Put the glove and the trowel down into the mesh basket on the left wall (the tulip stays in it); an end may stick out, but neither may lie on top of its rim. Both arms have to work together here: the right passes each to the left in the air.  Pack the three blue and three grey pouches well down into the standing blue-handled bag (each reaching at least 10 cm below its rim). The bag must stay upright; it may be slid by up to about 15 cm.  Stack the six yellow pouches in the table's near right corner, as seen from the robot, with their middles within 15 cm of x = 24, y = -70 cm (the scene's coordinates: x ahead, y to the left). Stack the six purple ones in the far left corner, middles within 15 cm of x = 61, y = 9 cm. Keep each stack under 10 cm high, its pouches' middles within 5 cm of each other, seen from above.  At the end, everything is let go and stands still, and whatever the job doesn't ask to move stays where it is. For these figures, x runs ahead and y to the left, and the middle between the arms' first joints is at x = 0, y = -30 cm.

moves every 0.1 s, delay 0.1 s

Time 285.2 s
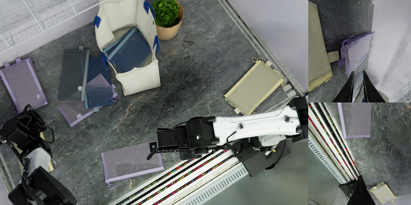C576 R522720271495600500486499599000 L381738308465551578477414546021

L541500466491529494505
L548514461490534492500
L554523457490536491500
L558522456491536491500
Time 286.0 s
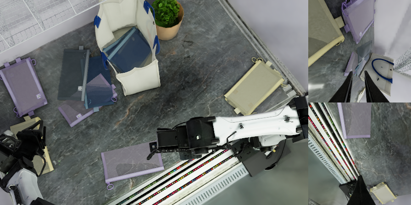C576 R522720271495600500486499599000 L400732289512558581503419558028

R477518494499500502500 L560506460499535494506
R455536487499500505500 L558502461500534494500
R442552482499500505500 L559501460500533493500
R439556479499499506500 L560501458500533492500
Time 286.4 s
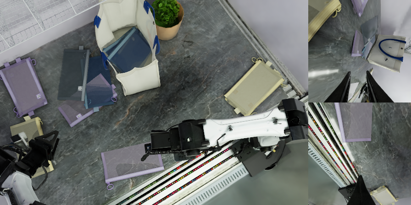C576 R517728270497600500486499599000 L414732280536560572523420555035

R445549480499499508500 L559500456500534491500
R449542482499500509500 L558500454500535489500
R464529487499500508500 L555502453500536489500
R477521492499500506500 L552504451501537490500
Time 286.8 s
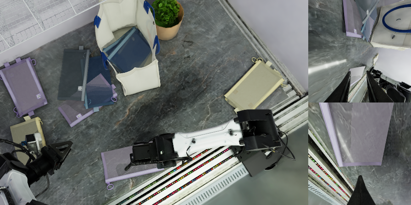C576 R505747265497600501484499599000 L427731270557559558541419543035

R487513495499500505500 L549508449501538490500
R493511497499501504500 L546509449501538489500
R501513498499501501500 L542512453501535487500
R506513499500500499500 L540512456501531485500
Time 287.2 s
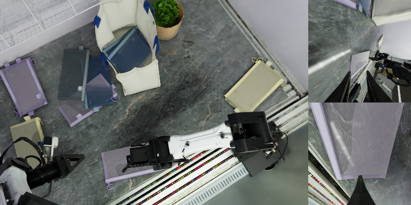C576 R502752264494600500484499599000 L436735260572558537554419523035

R504509499 L533506466499522485500
R504508498 L528499474497514485500
R504507498 L523493482495507486500
R503507499 L522492485494504486500
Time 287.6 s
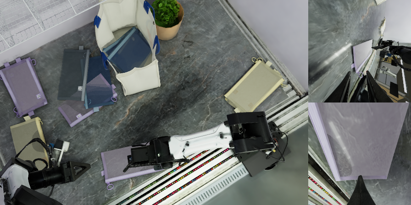C576 R503753264494600500484499599000 L440739253579556525556418508035

R503507498 L521492486493503485500
R504507499 L521492486492502485500
R504507499 L519491488492502486500
R504507498 L515490491494501490500
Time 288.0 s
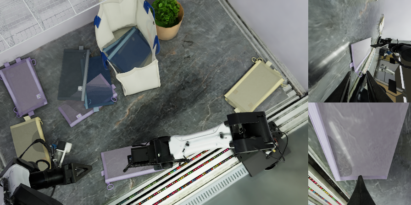C576 R503753264494600500484499599000 L442739252582553522553415507035

R504507498 L510490494495500493500
R504507498 L506492496497500495500
R504507499 L503495498498499497500
R504507498 L501497499
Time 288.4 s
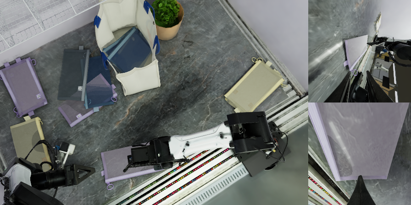C576 R503753264494600500484499599000 L445737250586548519547412510035

R504507499
R504507499
R503507499
R504507498
